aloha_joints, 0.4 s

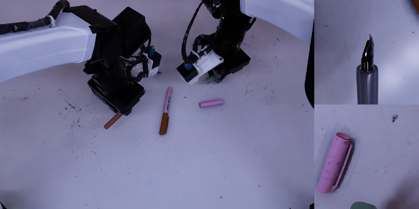R joints 23 122 99 -67 -3 -100, 368 -130 71, -3 6 -100, 83 56 1, 16. L joints -39 103 75 -56 5 4, 267 79 81, 4 -12 -99, -67 -74 6, 10. Camera -109 1 695, 53 1 -85, 2 -100 0
[-0.678, 1.795, 1.308, -0.983, 0.079, 0.063, 0.11, 0.410, 2.125, 1.729, -1.175, -0.061, -1.754, 0.17]

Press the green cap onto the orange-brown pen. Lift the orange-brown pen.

[-0.704, 1.648, 1.154, -0.757, 0.210, -0.346, 0.00, 0.409, 2.023, 1.689, -1.186, -0.203, -1.350, 0.00]
